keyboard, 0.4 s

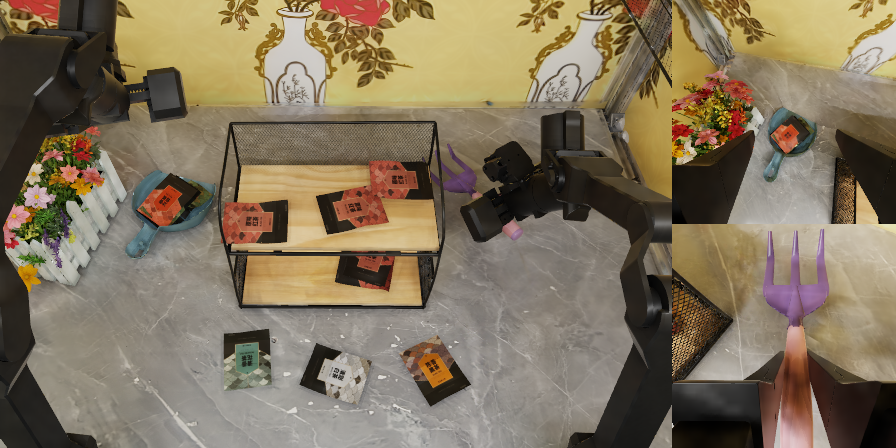R 258 745 563, -34 82 46, 83 3 56, 16. L -290 546 569, -12 80 59, 98 0 21, 74. Camera 812, 1 82 58, 100 -1 0

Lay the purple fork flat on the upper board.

R> a6 r105 s9 i1 q1 x16 L> z2
